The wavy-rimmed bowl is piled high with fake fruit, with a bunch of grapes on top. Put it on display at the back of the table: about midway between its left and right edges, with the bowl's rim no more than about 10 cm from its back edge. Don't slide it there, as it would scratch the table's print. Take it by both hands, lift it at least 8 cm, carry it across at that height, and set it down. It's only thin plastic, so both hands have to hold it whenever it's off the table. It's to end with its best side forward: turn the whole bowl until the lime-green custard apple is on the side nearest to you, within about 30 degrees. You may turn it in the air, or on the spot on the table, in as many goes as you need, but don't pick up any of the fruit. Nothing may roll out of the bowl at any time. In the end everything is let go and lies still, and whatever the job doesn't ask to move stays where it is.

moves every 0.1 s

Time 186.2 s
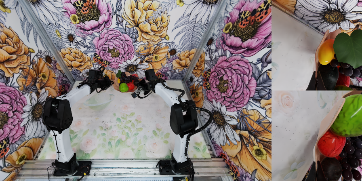C550 R504657391445571543447430548002 L456657406554557562566425511003

R502529519503497501498 L496522518506492506498
R500536516503497501498 L494528515507493506498
R498538512504498501498 L493530513508494506498
R497541510504498502498 L491533510508494506498
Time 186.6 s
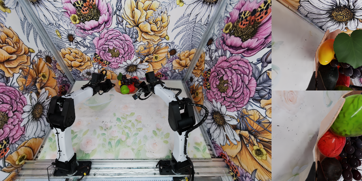C550 R504666393445572542446431548002 L456667407553557562565425513003

R497541510504499502498 L492532511508494506498
R497537510505499502498 L492528511508494506498
R498526510505499502498 L492517511508494506498
R498521510505499502498 L492512511509494506498
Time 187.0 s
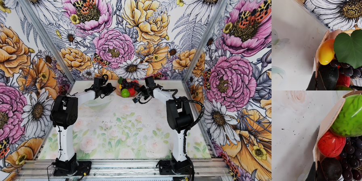C550 R505676393445572542446431548002 L457677407553558562566426513003

R497519509505499502498 L491510510509494506498
R497519509505499502498 L491510510508494506498
R498520507503499502498 L492512509507495506498
R498519507503499502498 L492511508507495506498
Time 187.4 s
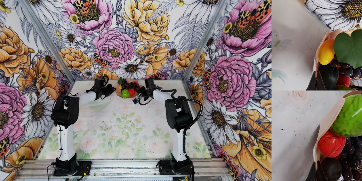C550 R505679394444571543446430547002 L456680408553557563566425512003

R498518506503499502498 L491511508507495506498
R497516505503499502498 L491509507506495506498
R497517505502499502498 L492509507506495506498
R497517505502499502498 L491509507506495506498
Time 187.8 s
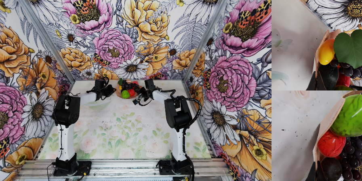C550 R505681394444571543446430546002 L457682408553556564566425512003

R497516505 L491509507506495506498
R497514504 L491507506506495506498
R498513503 L491506505506495506498
R497513503 L491506505505495506498
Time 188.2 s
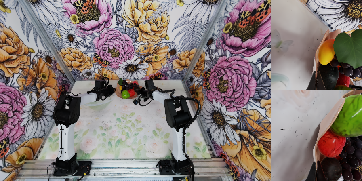C550 R505682394444571544446429545002 L456682409553556564565425511003

R497513502 L491506505505495506498
R497512502 L492506505505495506498
R498511501 L492505504504495506498
R499509500 L493505503503496505498
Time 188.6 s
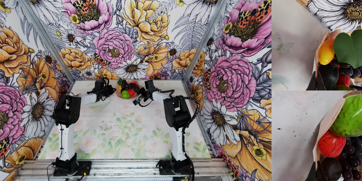C550 R504683396443569545446427542002 L456683409551554567566426510003

R499508498 L494505502501496505498
R500506497497501500498 L496505501500497504498
R501506496496501500498 L497504501500498503498
R501505495496501500498 L497504500499498503498
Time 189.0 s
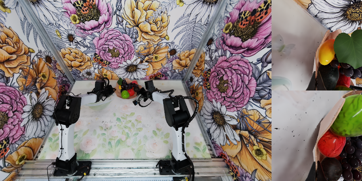C550 R504684396442568546446426541002 L455683410549554568567426510003

R501505495496501500498 L497504500499498503498
R501505495496501500498 L497504500
R501505495496501500498 L497504500
R501504495496501500498 L497504499
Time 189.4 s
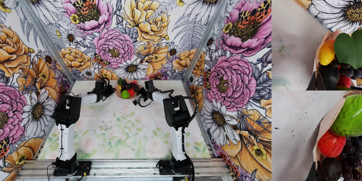C550 R504684396442568546446426541002 L455683410548554569567427510003

R501504495496501500498 L497504499
R501504495496501500498 L497504499
R501504496497501500498 L497504499
R500503496 L497504499
R500503496 L497504499
R500503496 L497504499
R500503496 L497504499
R500503497 L497504499
R501503497 L497504499
R501503497 L497503499
R500503497 L497503499
R500503497 L497503499
R501503497 L497503499
R501503497498501500538 L498503499499500501538
R501502497498501500538 L498503499499500501538
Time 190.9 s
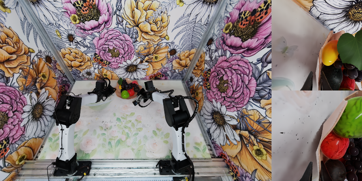C550 R504687393443571541447430548027 L454684410544556570572431510027

R501499501502499499525 L500501498498500497525
R501486516510499500500 L506495499499502492500
R503485519511499499500 L508495498499502492500
R502485518511499499500 L508495498499502492500
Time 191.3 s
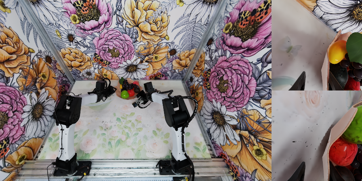C550 R503689390443573538447432550039 L454685410543558570572432512039

R501486517510499499500 L508495499499503493500
R500486516510499500500 L506495499500502495500
R500487515508500500500 L505496500501502497500
R501489513507501500500 L502496501
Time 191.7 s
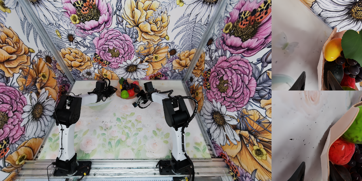C550 R503688392443572540445430546039 L455684409547557568569429512039

R500489511506501501500 L501496502
R499492508504501501500 L500497502
R499495505 L499498502
R499496502 L499499502
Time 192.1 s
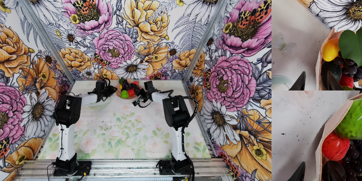C550 R503686394443570544446428543039 L456684409548556568569428511039

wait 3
R501499498 L498499500
R502498498 L497498500
R503494496 L495494499
R505491494 L492491498
R508486491 L488486496
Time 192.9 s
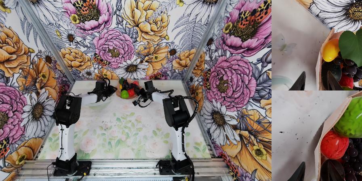C550 R504685395443569544446428543039 L455684409547556568569428511039

R511481488 L485480494
R514475483 L481472492
R516472478 L479462491
R518472474 L476455490
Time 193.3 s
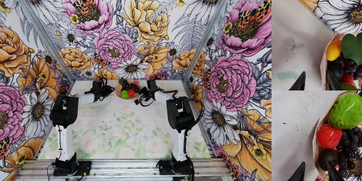C550 R508678394444569547447427544039 L449681408546557568569429512039

R519473471497498501500 L474455489
R519475470496498502500 L475459487
R518476470495499502500 L476464485
R510485474495498502500 L485474486
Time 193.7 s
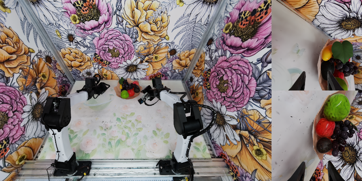C550 R515670389445568548449427545039 L441671407546555570569428511039

R503494479495497502500 L494482488
R498501482495496501500 L500488490
R497504483495496501500 L502490491
R498503485496497501500 L502489492
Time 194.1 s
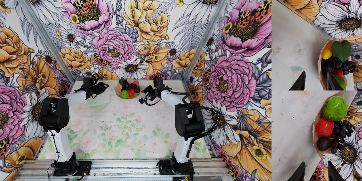C550 R516669388444569547449427546039 L439670406546556569569428512039

R497502486497497501500 L502488493
R498500489498497501500 L501488494
R498497493 L501489497
R498496497 L501494499
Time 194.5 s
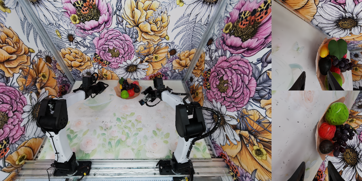C550 R516669385443569544448428546039 L440667404547555569569428510039

R499498498
L500503500
L500502500
hold
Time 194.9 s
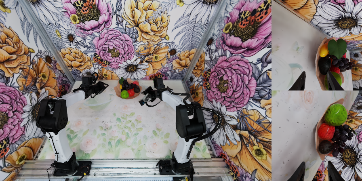C550 R515669384442569543448428546039 L440667404547555569569428510039

hold
hold
hold
hold
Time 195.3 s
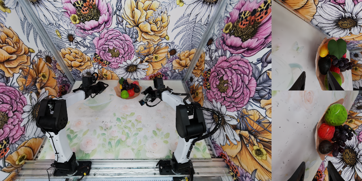C550 R515669384442569543448428546039 L440667404547555569569428510039

hold
hold
hold
hold
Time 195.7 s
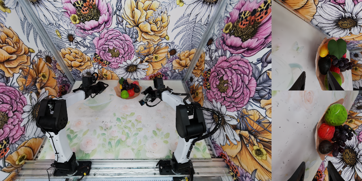C550 R515669384442569543448428546039 L440667404547555569569428510039

hold
hold
hold
hold
